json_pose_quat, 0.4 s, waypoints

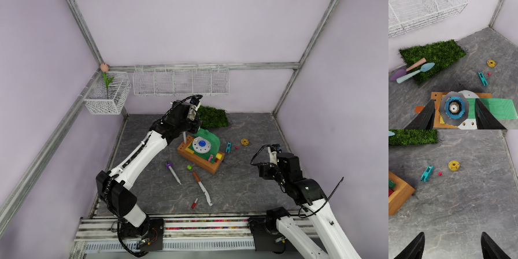R 219 -283 202, 71 0 -70, -1 -100 0, 66. L 401 44 320, 69 -45 -57, -54 -84 1, 47. Camera -113 59 888, 63 -1 -78, -2 -100 0
{"right": {"position": [0.219, -0.283, 0.202], "rotation": [0.000, 0.922, -0.004, 0.387], "gripper": 0.066}, "left": {"position": [0.401, 0.044, 0.320], "rotation": [0.135, 0.850, -0.248, 0.444], "gripper": 0.047}}

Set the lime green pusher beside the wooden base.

{"right": {"position": [0.221, -0.281, 0.202], "rotation": [0.002, 0.922, 0.002, 0.387]}, "left": {"position": [0.379, 0.060, 0.330], "rotation": [0.130, 0.860, -0.245, 0.429], "gripper": 0.048}}
